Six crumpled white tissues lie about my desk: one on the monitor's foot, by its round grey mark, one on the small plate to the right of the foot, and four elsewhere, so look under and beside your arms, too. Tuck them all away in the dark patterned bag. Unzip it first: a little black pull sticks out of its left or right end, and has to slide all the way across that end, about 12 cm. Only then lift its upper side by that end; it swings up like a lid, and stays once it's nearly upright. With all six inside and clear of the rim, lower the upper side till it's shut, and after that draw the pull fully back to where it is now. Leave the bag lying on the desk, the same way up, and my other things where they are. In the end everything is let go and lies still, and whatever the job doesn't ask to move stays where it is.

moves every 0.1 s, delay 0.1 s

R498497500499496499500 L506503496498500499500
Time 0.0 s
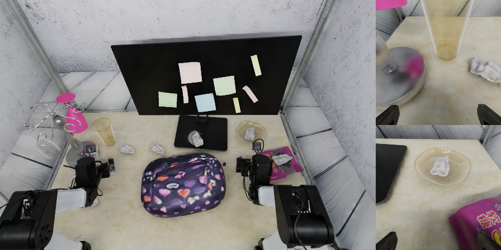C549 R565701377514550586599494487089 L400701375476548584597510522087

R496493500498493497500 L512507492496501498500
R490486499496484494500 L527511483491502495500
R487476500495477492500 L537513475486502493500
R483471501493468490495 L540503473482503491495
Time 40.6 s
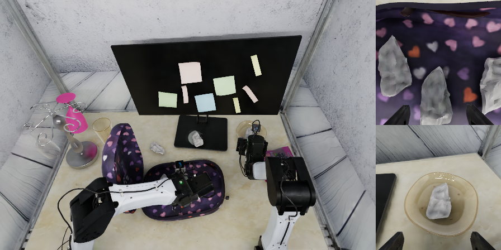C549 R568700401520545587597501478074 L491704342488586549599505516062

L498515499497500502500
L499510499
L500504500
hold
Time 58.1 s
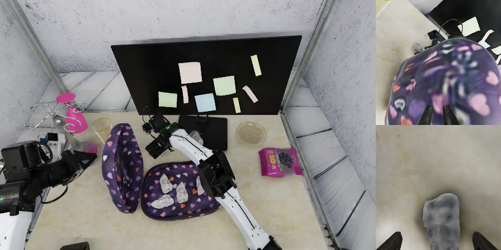C549 R458710395464588530567502575078 L424640341545556570568428514010

R493505506502497502500
R495501503502497502495
R497500501502497502495
R498500500501497501494
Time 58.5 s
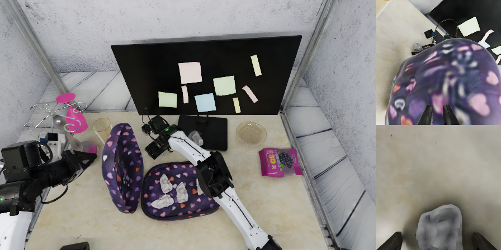C549 R456713397462587531566502575075 L424640341545556570568428514010

R499501498500497501494
R499500498500498501494
R500500498500498500494
R500500498500498500494
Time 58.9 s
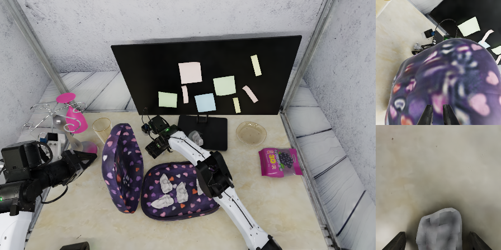C549 R455714398462587532566502575068 L424640341545556570568428514010

R501500497500498500494
R500499498500498500494
R501498498500499500494
R501498497499500500494
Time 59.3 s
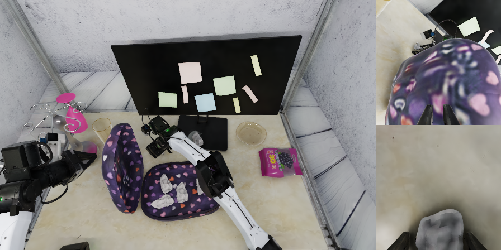C549 R455714398461586532565501576059 L424640341545556570568428514010

R501498498499500500494
R501498497499500500494
R501498497498500500494
R501498497499500499494
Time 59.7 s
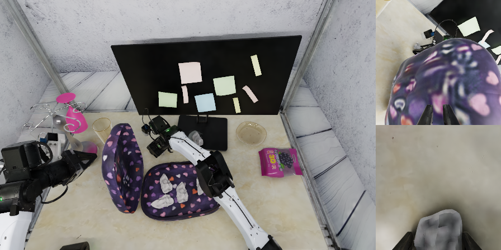C549 R455714398460586532564501576051 L424640341545556570568428514010

R501498497499500499494
R501498498499500500494
R502498499499501500494
R501498499499500500495
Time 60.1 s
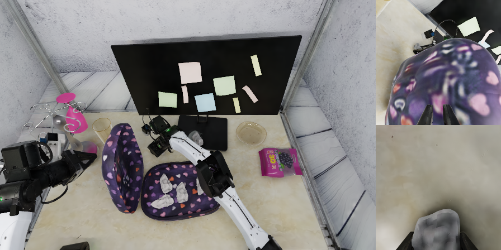C549 R456714398461586531564502576046 L424640341545556570568428514010

R500498499499500500495
R500498500500500500507
R499498501
R499498502
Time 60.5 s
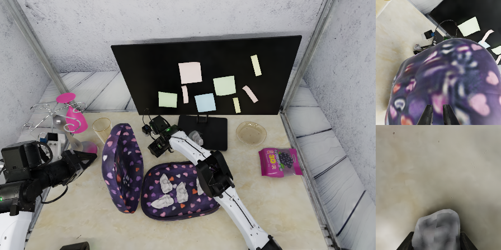C549 R456714397461587530564502577045 L424640341545556570568428514010

R499498502
R500490501
R501481501502500501500
R502460500506498503500
R502439501511496505500
R508425492512496504500
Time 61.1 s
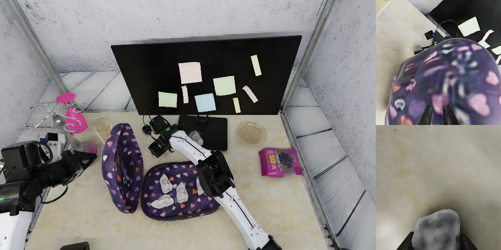C549 R457712395462588529564503577045 L424640341545556570568428514010

R513420485511497502500
R526436467504500497500
R538456453498503492500
R545480438492506488500
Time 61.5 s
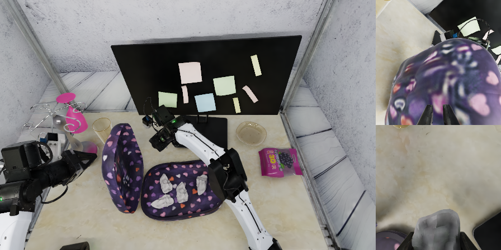C549 R464689388460586533563499578045 L424640341545556570568428514010

R545492431489508488500
R543508433489510489500
R543518438491512490500
R541536457494513492500
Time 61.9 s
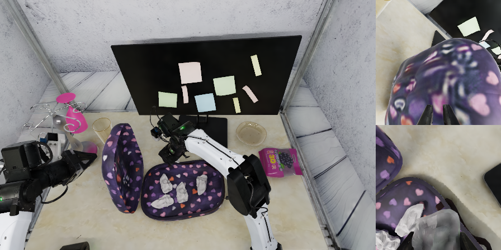C549 R478686365472593522566502575045 L424640341545556570568428514010

R538548475497514494500
R527548501502513497500
R517543519505512499500
R507528527508510502500
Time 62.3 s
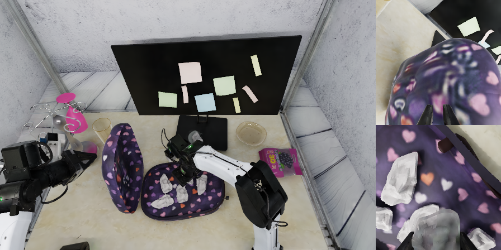C549 R491701351484598514574502568045 L424640341545556570568428514010

R501524526508507502500
R499522517505504501520
R499520511503502500520
R500515509503502499512
